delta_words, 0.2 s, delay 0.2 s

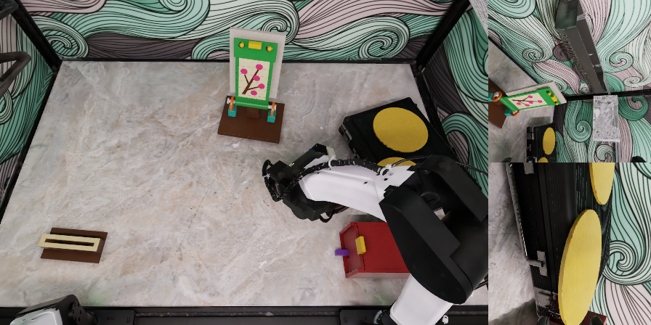R 267 615 269, 82 43 38, 42 -90 11, 25. L -277 255 309, 51 26 82, 35 -93 8, 73. Camera 708, 1 88 47, 100 -1 0

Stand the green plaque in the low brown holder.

R right 7 down 6 near 16 tipnear 3 cw 2 tipright 1 open 1 L tipaway 0 open 1
